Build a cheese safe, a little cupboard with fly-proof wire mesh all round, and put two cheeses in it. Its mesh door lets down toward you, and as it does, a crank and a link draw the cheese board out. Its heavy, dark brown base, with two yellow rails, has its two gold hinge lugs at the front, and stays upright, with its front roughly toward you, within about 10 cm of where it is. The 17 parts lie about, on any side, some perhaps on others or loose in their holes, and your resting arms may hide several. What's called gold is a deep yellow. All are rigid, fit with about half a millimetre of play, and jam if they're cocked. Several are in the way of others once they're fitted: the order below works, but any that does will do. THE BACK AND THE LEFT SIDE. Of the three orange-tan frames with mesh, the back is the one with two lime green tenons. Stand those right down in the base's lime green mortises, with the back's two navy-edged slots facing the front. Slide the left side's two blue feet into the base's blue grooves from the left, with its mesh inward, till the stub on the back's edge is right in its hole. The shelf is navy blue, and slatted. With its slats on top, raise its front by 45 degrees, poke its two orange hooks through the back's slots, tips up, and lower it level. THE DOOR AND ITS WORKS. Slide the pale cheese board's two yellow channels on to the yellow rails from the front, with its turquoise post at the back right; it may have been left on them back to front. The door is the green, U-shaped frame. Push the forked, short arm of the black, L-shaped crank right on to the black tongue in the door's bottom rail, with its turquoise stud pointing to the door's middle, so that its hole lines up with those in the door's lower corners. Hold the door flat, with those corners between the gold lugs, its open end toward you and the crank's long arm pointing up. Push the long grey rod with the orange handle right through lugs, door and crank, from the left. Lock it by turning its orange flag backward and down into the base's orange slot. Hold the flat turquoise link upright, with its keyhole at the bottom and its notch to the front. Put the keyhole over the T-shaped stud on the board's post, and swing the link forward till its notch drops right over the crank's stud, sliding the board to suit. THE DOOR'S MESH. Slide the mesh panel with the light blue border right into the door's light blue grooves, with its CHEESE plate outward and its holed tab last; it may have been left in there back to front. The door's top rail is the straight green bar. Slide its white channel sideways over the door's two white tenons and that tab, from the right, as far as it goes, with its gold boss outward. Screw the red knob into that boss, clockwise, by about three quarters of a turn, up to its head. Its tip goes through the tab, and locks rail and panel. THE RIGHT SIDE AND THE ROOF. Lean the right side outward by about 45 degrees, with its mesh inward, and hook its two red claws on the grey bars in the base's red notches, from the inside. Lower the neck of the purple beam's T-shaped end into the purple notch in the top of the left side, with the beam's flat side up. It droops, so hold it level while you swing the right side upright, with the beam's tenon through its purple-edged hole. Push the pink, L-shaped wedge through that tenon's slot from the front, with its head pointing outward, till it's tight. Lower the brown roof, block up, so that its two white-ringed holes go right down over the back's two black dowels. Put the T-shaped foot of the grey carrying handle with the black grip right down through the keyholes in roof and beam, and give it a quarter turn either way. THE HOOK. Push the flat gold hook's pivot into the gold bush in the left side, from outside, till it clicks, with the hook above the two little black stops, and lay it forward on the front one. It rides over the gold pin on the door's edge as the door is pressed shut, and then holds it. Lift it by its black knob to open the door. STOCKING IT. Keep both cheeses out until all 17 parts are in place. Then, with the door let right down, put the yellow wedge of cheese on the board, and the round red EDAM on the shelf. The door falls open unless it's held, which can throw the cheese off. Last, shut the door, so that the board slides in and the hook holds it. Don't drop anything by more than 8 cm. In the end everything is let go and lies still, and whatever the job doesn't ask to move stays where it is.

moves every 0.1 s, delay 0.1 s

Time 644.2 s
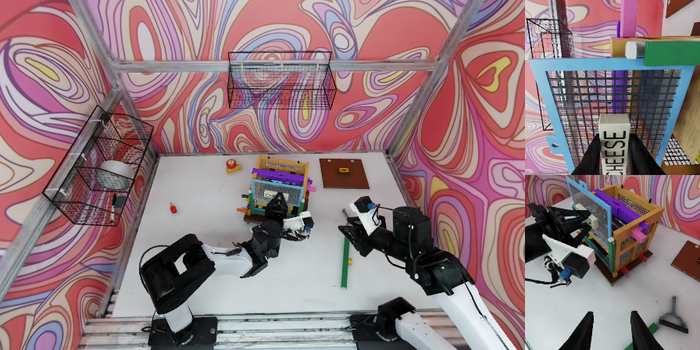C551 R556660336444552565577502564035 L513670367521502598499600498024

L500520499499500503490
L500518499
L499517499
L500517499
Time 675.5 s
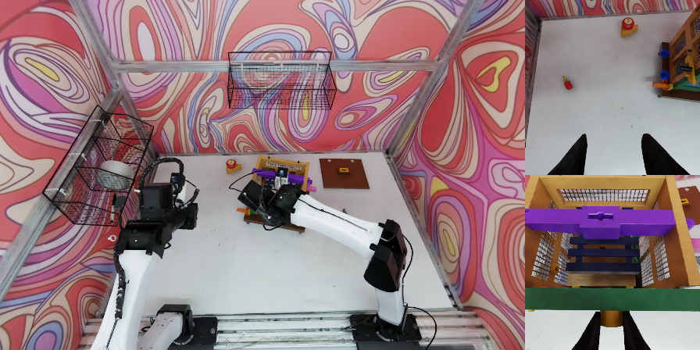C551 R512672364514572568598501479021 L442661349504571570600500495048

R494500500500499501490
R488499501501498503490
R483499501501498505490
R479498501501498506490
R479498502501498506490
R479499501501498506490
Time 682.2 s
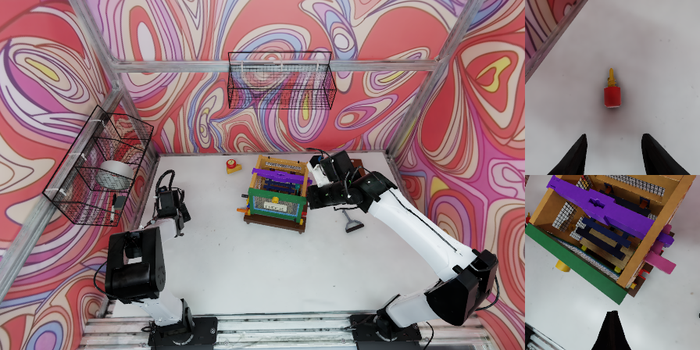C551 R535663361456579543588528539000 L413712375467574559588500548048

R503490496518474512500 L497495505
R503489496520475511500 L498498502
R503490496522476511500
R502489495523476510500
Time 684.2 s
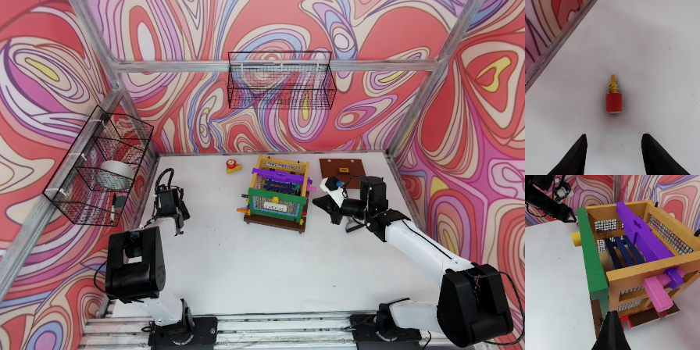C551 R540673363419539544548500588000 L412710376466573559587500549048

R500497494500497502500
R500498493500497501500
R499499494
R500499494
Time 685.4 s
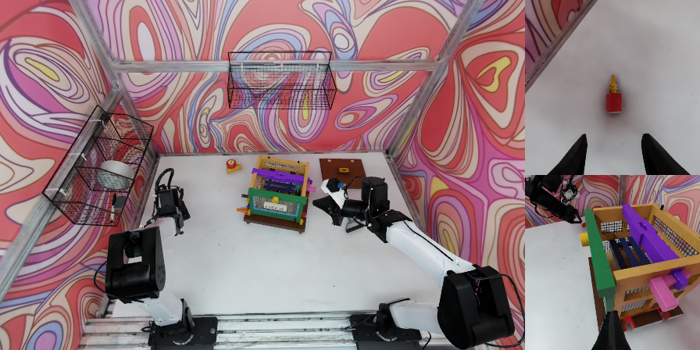C551 R540672362417538541545501589000 L412710376466573559587500549048

L496509508
L494516513501499500500
L492519517
L492514516
L493507517504500500500
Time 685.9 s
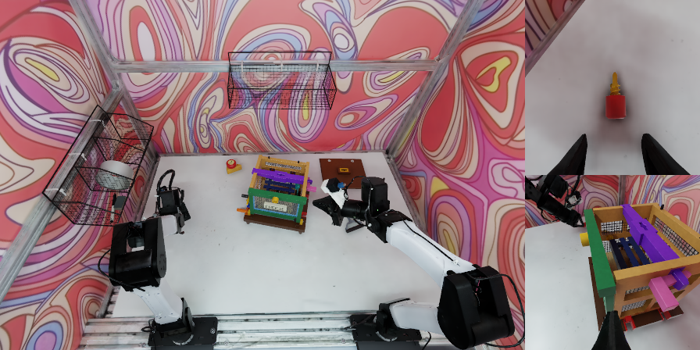C551 R540672362417538541545501589000 L410717378466575557586501550048

L494502517505500500500
L496502515504501500500
L497503512503501500500
L498502508
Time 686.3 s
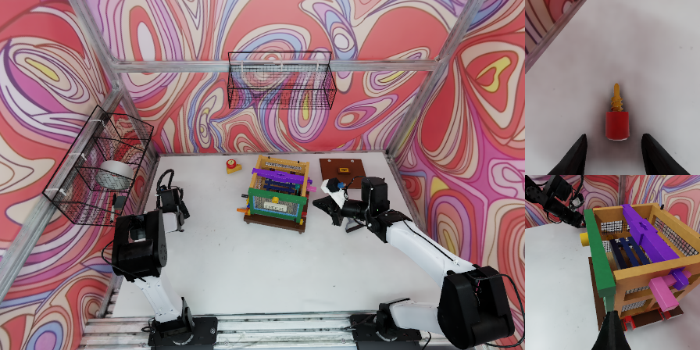C551 R540672362417538541545501589000 L408720382465574558586501552048

L499502508
L499502508
L498504509
L499503508
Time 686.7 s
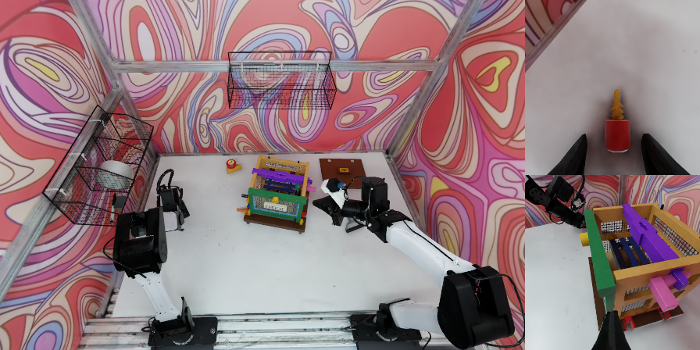C551 R540672362417538541545501589000 L407721383464573558585501552048

L500502506
L501499505
L501498504
L501498503
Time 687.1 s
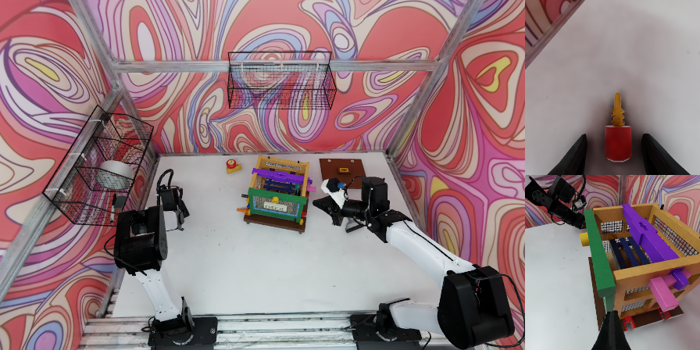C551 R540672362417538541545501589000 L406722384464573558585500552048

L501499503
L501499502
hold
hold
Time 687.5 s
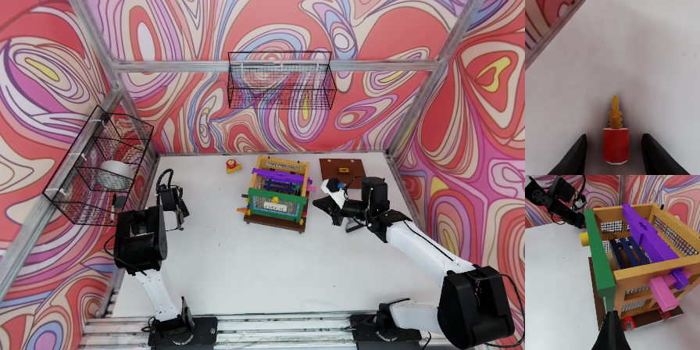C551 R540672362417538541545501589000 L407722385465573559586500551048

hold
hold
hold
L500501499500500500460
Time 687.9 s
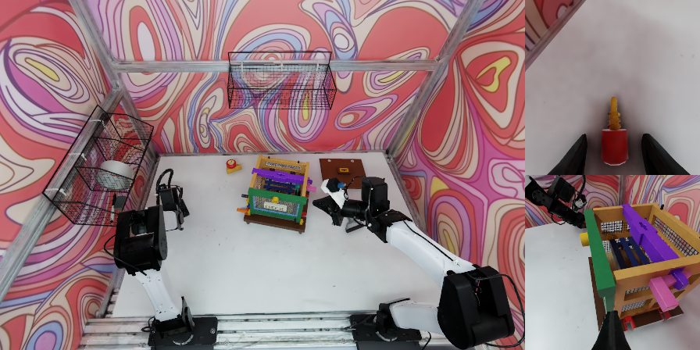C551 R540672362417538541545501589000 L407721385465572560586500550048

L501501499500500500460
L501501499500500500471
L500502499499500500480
L501502499499500500480
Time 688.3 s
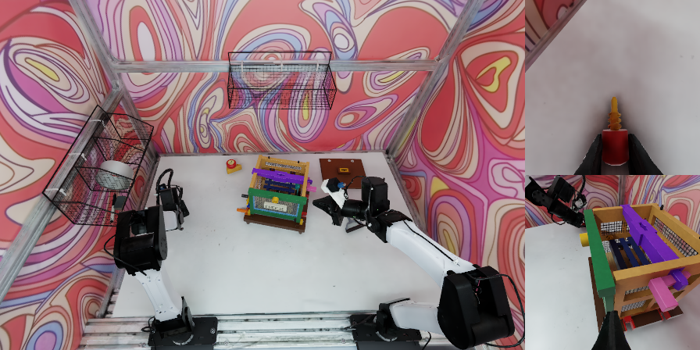C551 R540672362417538541545501589000 L407721385465572560586499550021

L501502499499500500480
L501497499
L500493499
L500484499
L500475499
L500464499
L500453502
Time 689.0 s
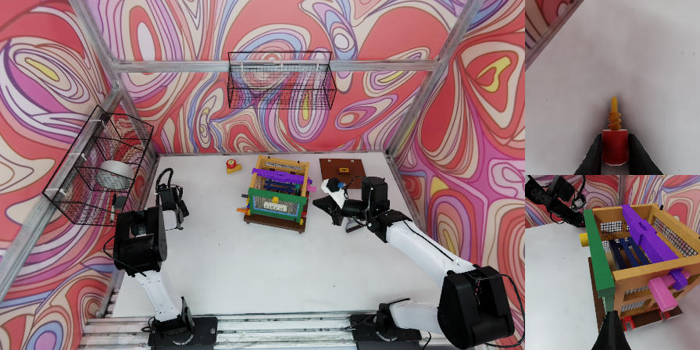C551 R540672362417538541545500589000 L407720384466574558586500550021

L499461503
L499475501
L500489498
L500493497
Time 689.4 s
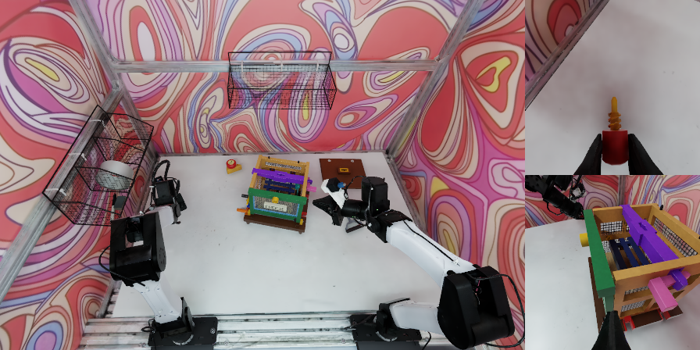C551 R540672362417538541545500589000 L407711386466573560586499550021

L500491499
L499490500
L499489502
L499489503
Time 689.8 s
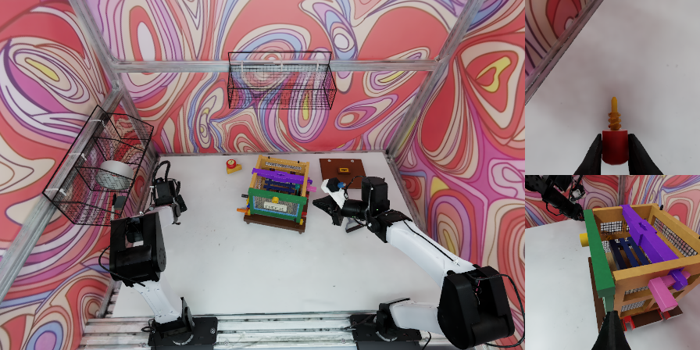C551 R540672362417538541545500589000 L407711384466574558586500550021

L499492503
L499496502
hold
hold
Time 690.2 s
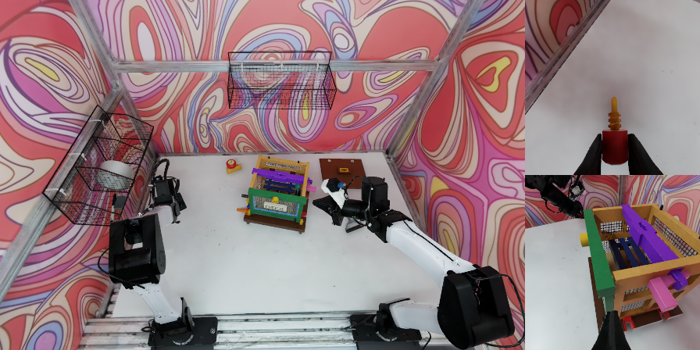C551 R540672362417538541545500589000 L407709385466573559586500550021

hold
R497500500 L513496495502503498490
R494500500501500501500 L527491490505505496490
R492501500 L539488485506508494490
R493501499 L535494488505507494490
R491504498500500500500 L536496489505507493490
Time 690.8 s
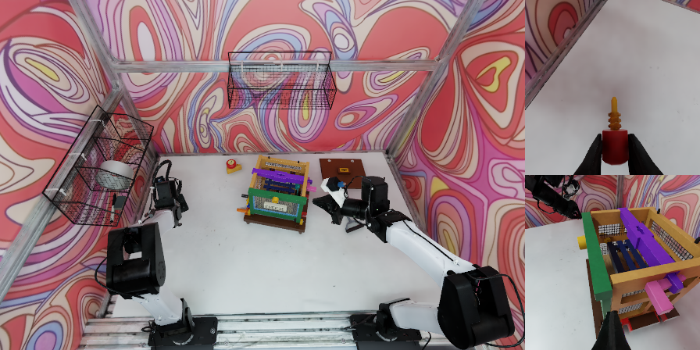C551 R540671363418537543546498589000 L412705382469570564589497546021

R491506498500500500500 L537497486505507491490
R491507498 L544496481505509490490
R493508498 L534496487504507492490
R495510498 L534496488504507491490
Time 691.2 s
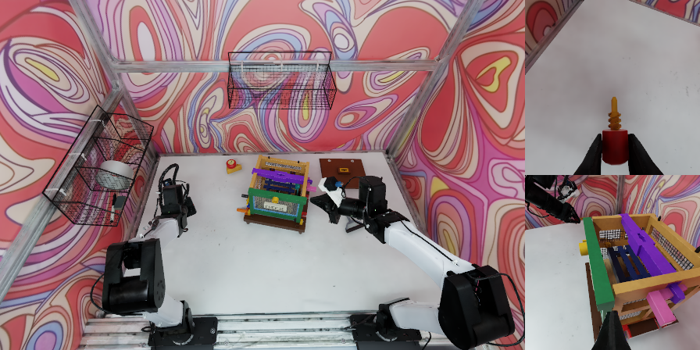C551 R538670363417535544546496589000 L423701378478568570592490539021

R495511497 L536498486503507490490
R494512497497500500500 L544498480503509489490
R494512497497499500500 L534500485502507491490
R494512497497499500500 L533500484501506491490
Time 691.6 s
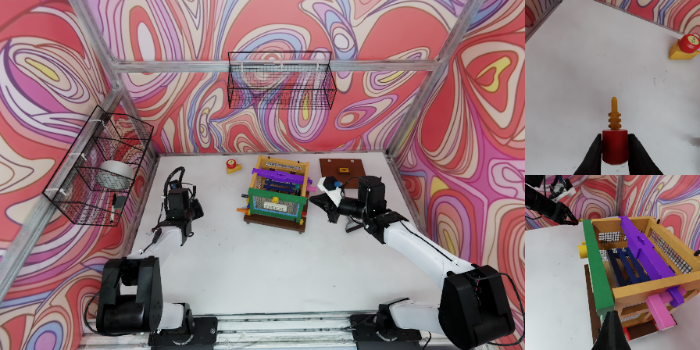C551 R537669363417534545546495589000 L433696375488564576593482531021

R495514497496499500500 L536502482500507490490
R494513496496499500500 L544501477500509489490
R495513496496500500500 L533503482499507491490
R494513495496499500500 L532503483499507490490
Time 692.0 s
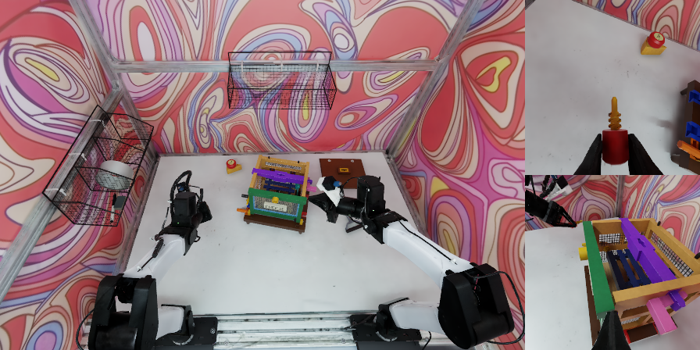C551 R536669364417534545546494589000 L444692371498561579594474522021

R494512495496499500500 L534504481498507490490
R494512495496498500500 L542502477498509489490
R495513495496499500500 L533503482498507491490
R495512495496499500500 L531503482497507490490
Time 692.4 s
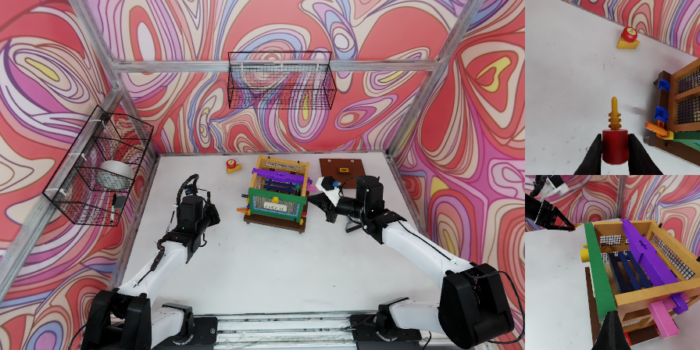C551 R535669363417533544545494589000 L454688367509558581593467514021

R494511495496498500500 L533505480496507490490
R494512494496498500500 L540502477497509489490
R495512495496498500500 L532504481497508491490
R495512495496498500500 L530504482496507491490
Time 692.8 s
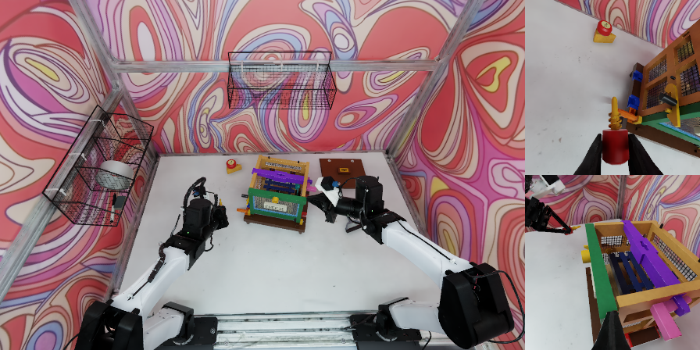C551 R535669363417533544545494589000 L464685363520556581591459505021

R495512495496498500500 L533504481496508491490
R495511495496498500500 L540501478496510490490
R495511495496498500500 L531502482496508492490
R496511495496498500500 L529501483496507492490
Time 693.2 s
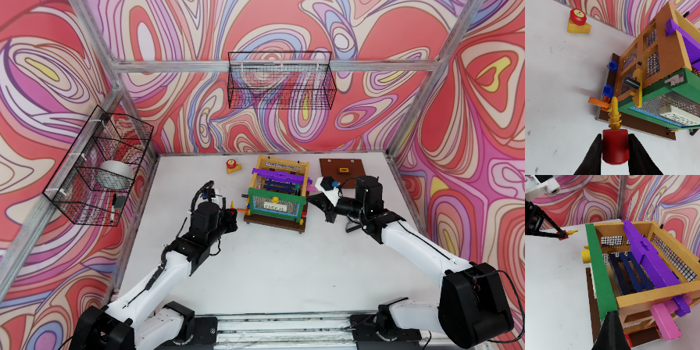C551 R535669363417533544545494589000 L475682358532553578588452497021

R496511495496498500500 L532499483496508491490
R496511494496498499500 L541495480496510489490
R496512494496498499500 L531495485497507491490
R496512494496498499500 L531492487497507491490
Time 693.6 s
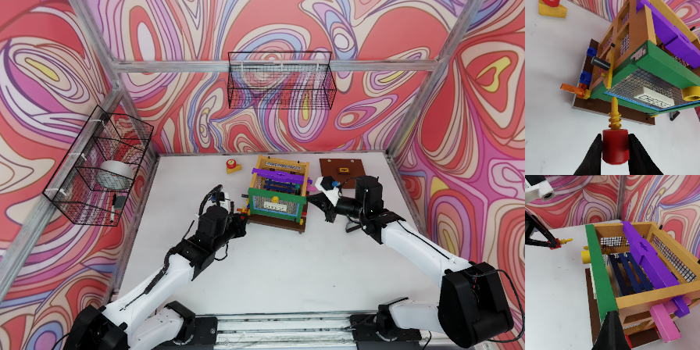C551 R535669364416533544545494589000 L485681352543553573583445490021

R496511494496498499500 L533488487498507490490
R496512494496498499500 L537486486498509490490
R496512494496498499500 L533488488498508491490
R496511494496498499500 L528491494498506492490
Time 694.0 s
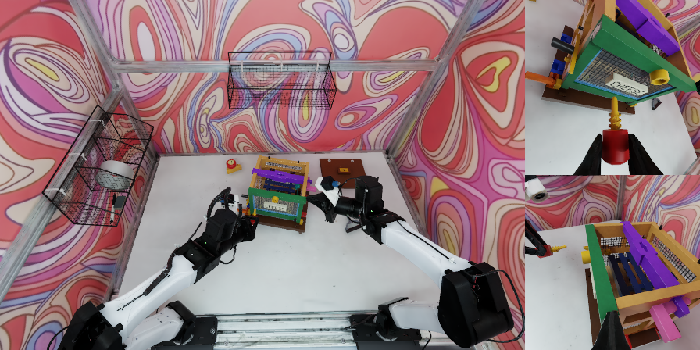C551 R535669364416532544545494589000 L494677348552550569578440485021

R496512494496498499500 L525493498498506492490
R496512494496498499500 L524494500498505493490
R496512494496498499500 L521494500498505494490
R496511494496498499500 L520493500499505494490
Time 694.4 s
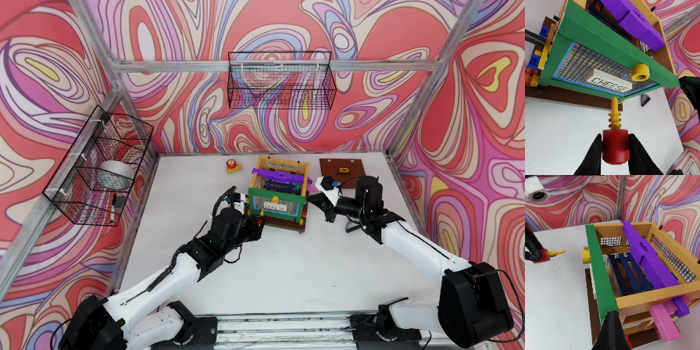C551 R535669364416532544545494589000 L499676348556549567576437483021

R496512494496498499500 L518494500499504495490
R496512494496498499500 L518495500499504495490
R496512494496498499500 L518496499499505495490
R496512494496498499500 L517496500499504495490
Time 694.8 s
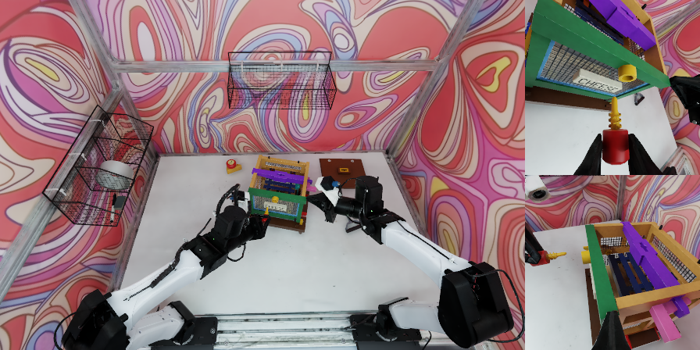C551 R535669364416532544545494589000 L502674348559548565574435482021

R496512494496498499500 L514497499499504496490
R496512494496498499500 L512497499499503496490
R496512494496498499500 L509498499499503497490
R496512494495498499500 L509499499499502497490
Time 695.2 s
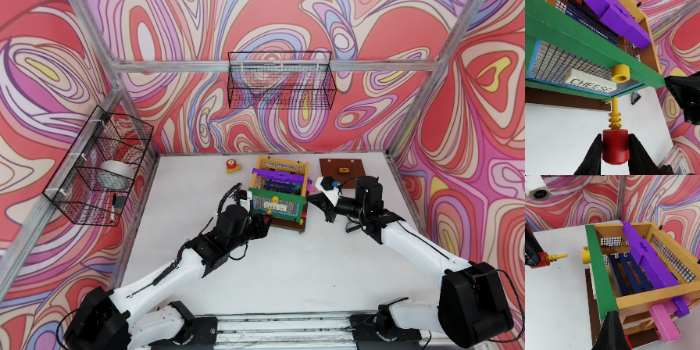C551 R535669364416532544545494589000 L504674348560547564572434481021

R496512494495498499500 L508499500500502497490
R496512494495498499500 L508499500500502497490
R496511494496498499500 L507500500
R496512494495498499500 L505500499
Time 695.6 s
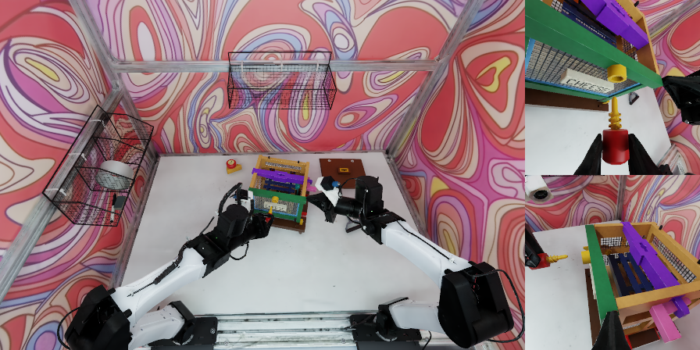C551 R535669364416532545545494589000 L505674349562546564571432480021

R496512494495498499500 L503500499
R496512494495498499500
R496512494495498499500
R496512494495498499500 L499502500
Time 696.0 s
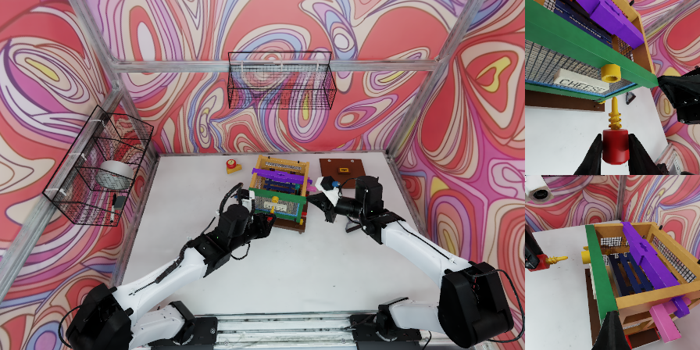C551 R535669364416532545545494589000 L506673348563545563570431479021

R496512494495498499500 L499502500
R496512494495498499500 L499502500
R496512494496498499500 L499502500
R496511494496498499500 L499502500
R496511494496498499500 L499502500
R496512494495498499500 L499502500
R496512494495498499500 L499502500
R496511494496498499500 L499502499
R496512494495498499500 L499502499
R496512494495498499500 L499502500
R496512494495498499500 L499502500
R496512494495498499500 L499502499
R496512494496498499500 L499502499
R496512494496498499500 L499502503499501503490
R496512494495498499500 L499503507498502504490
R496512494495498499500 L500502509498504505490
R496512494495498499500 L500497508500503503490
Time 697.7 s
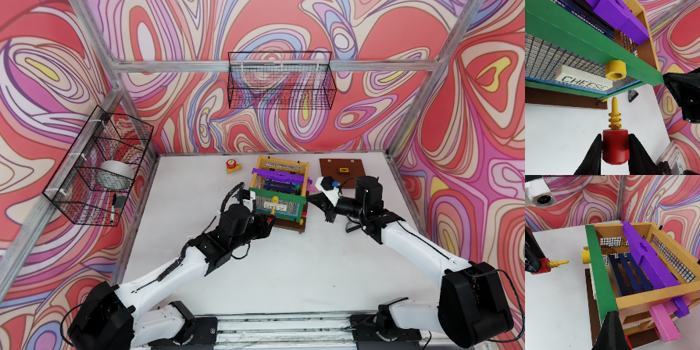C551 R535669364416532545545494589000 L506676349562549561572433481021

R496512494495498499500 L502493508501503501490
R496512494495498499500 L503493507501503501490
R496512494495498499500 L504493510
R496512494495498499500 L503493509
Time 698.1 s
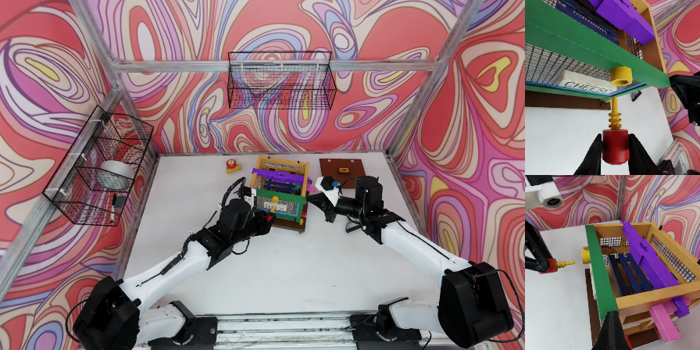C551 R535669364416532545545494589000 L506676351563550559572434480021

R496512494495498499500 L502493506
R496512494495498499500 L501493504
R496512494495498499500 L501492504
R496512494495498499500 L501492504
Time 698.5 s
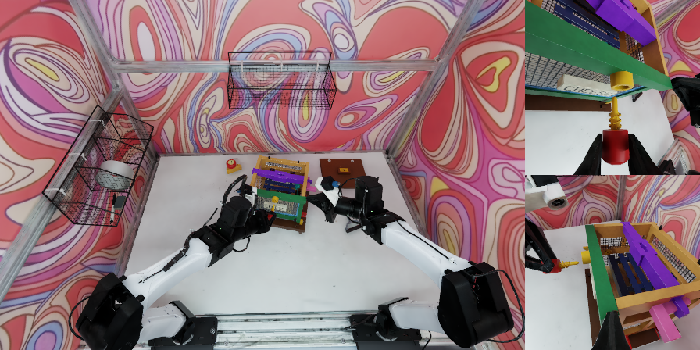C551 R535669364416532545545494589000 L506676352563551559572434479021

R496512494495498499500 L501493503
R496512494495498499500 L501496502
R496512494495498499500
R496511494496498499500
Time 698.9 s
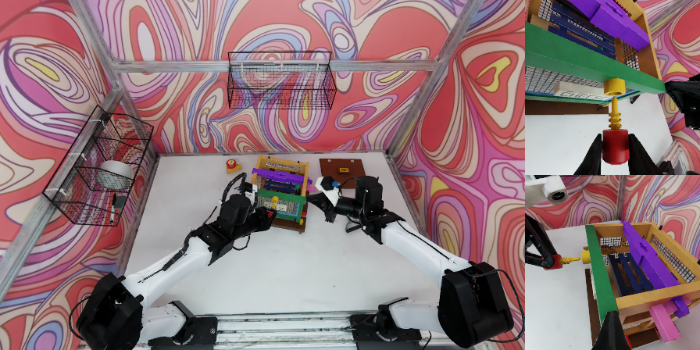C551 R535669364416532545545494589000 L507674353563549559572434478021

R496512494495498499500
R496512494495498499500
R496512494495498499500
R496512494495498499500 L500500502
R496512494495498499500 L501499504
R496512494495498499500 L502499507
R497512494495498499500 L502498507
R496512494495498499500 L502498507
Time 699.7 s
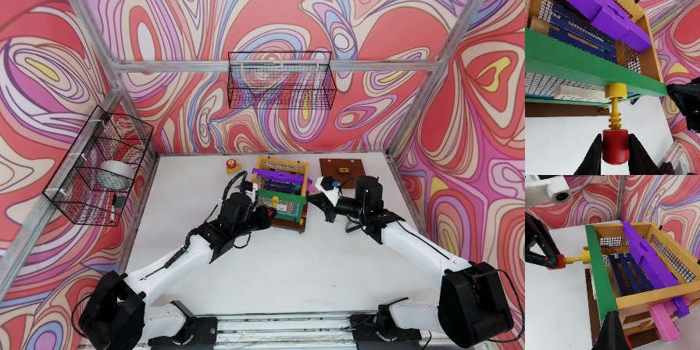C551 R535669364416532545545494589000 L507674355563550559572434478021

R496512494495498499500 L502498507502500500490
R496512494495498499500 L502498505
R496512494495498499500 L501498503
R496512494495498499500 L501498502
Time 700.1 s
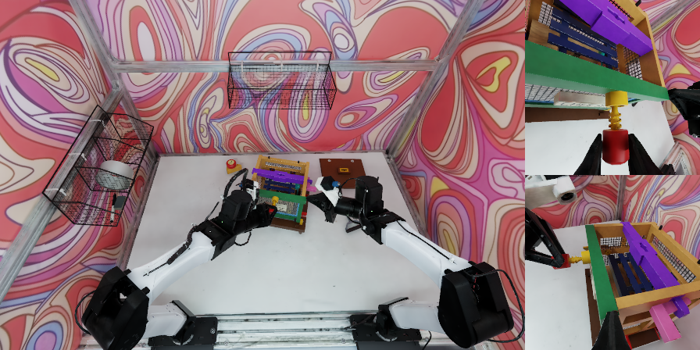C551 R535669364416532545545494589000 L507674356563550559573435478021

R496512494495498499500 L501498502
R496511494496498499500 L501498502
R496512494495498499500 L501498502
R496511494495498499500 L501498501
R496512494495498499500
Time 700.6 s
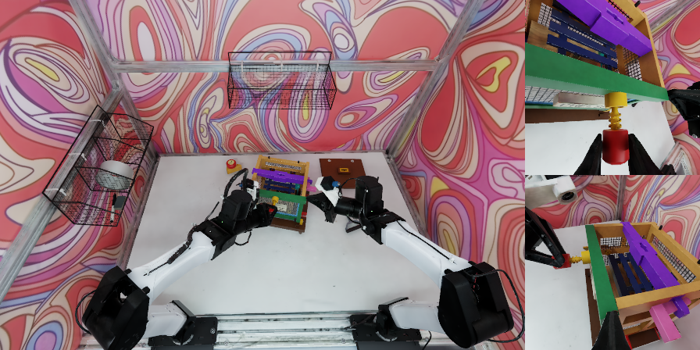C551 R535669364416532545545494589000 L507674356563550560573435478021

R496511494496498499500
R496512494495498499500
R496512494495498499500
R496512494495498499500
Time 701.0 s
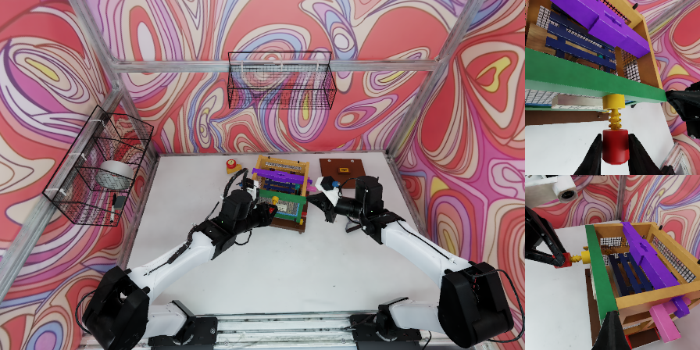C551 R535669364416532545545494589000 L508673357563549560572435477021

R496512494495498499500
R496512494495498499500 L499499505
R496511494495498499500 L499498509501499499490
R496511494495498499500 L500497510
R496512494495498499500 L501496511
R496512494495498499500 L502494512
R496512494495498499500 L502494513
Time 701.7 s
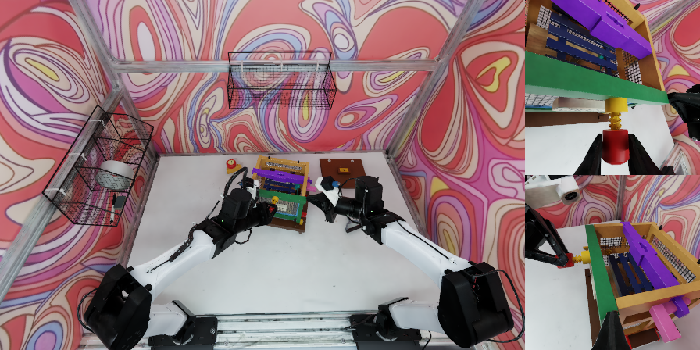C551 R535669364417532545545494589000 L508674358564549559572434478021

R496512494495498499500 L502494513503498499490
R496511494496498499500 L502494513503498499490
R496511494495498499500 L503496510503499499490
R496511494495498499500 L504498508502500500490
